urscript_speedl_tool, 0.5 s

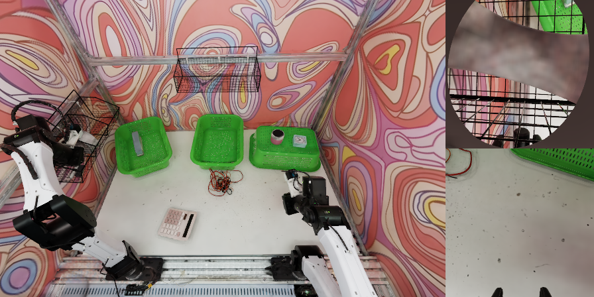R 230 705 342, -15 77 62, 97 -1 25, 27. L -570 569 441, -20 89 42, 98 21 2, 20. Camera 853, -3 76 65, 100 3 0

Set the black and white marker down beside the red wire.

speedl(in_tool([0.000, 0.000, 0.000, 0.00, 0.00, 0.00]), a=5) # right
rq_move(183) # right
speedl(in_tool([-0.002, 0.001, 0.009, 0.00, 0.00, 0.00]), a=5) # left
rq_move(200) # left
